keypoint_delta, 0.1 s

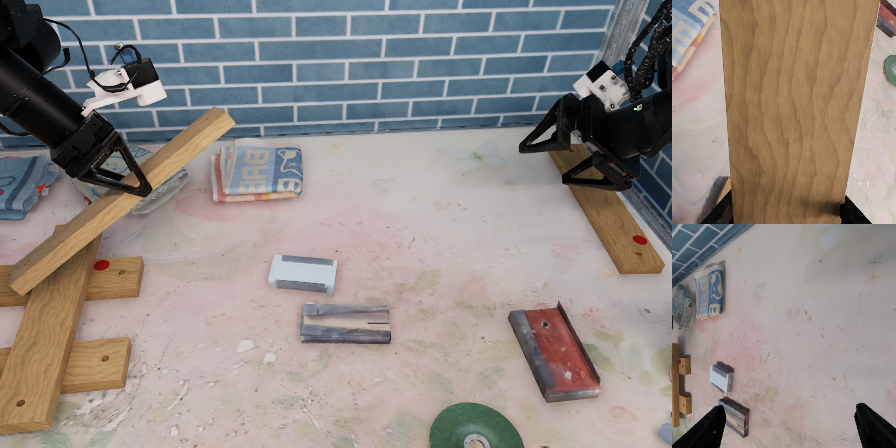R 287 412 598, -57 71 41, 80 59 8, 87. L -221 402 525, 65 76 0, 45 -38 -81, 59. Camera 561, 2 66 75, 100 -3 0

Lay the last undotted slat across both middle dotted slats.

R520505518513528498536509493 L485488485468525514507495450
